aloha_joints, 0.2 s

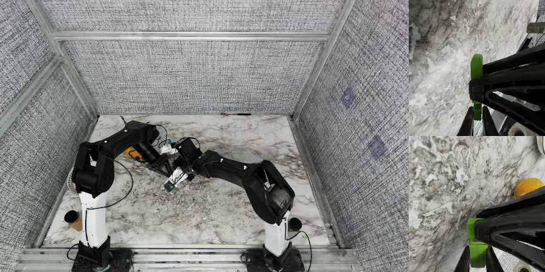R joints 45 108 75 -19 -8 -98, 329 55 105, 34 50 -79, 45 66 61, 17. L joints -16 123 95 -78 45 21, 302 89 107, -40 -61 -69, -36 -58 73, 8. Camera -138 -56 893, 64 0 -77, 0 -100 0
[-0.280, 2.144, 1.665, -1.366, 0.784, 0.372, 0.08, 0.792, 1.891, 1.310, -0.340, -0.136, -1.712, 0.19]

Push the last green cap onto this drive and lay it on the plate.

[-0.276, 2.143, 1.679, -1.382, 0.755, 0.378, 0.00, 0.779, 1.912, 1.337, -0.349, -0.135, -1.730, 0.00]
